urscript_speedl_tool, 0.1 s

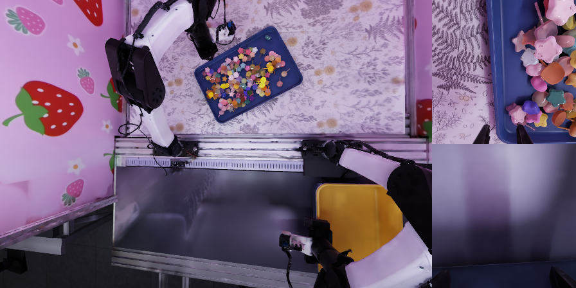R 216 637 -291, -3 100 3, 0 -3 100, 84. L -139 631 362, 0 100 -1, 42 -1 -91, 24. Camera 701, -17 98 2, 98 17 0

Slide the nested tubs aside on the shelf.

speedl(in_tool([0.003, 0.001, -0.002, 0.02, 0.01, 0.03]), a=5) # right
rq_move(24) # right
speedl(in_tool([0.000, 0.000, 0.000, 0.00, 0.00, 0.00]), a=5) # left
rq_move(189) # left
